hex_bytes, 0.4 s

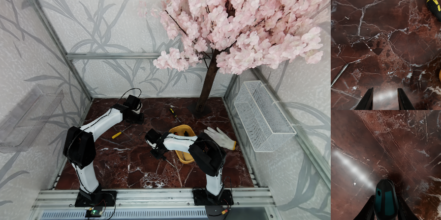R -50 867 370, -18 97 16, 67 0 74, 29. L -166 758 541, 21 90 38, 97 -15 -19, 35. Camera 884, 0 77 64, 100 0 0

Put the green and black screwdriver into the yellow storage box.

8059313A67B97D48B9FFF8008008007FE8078009F0
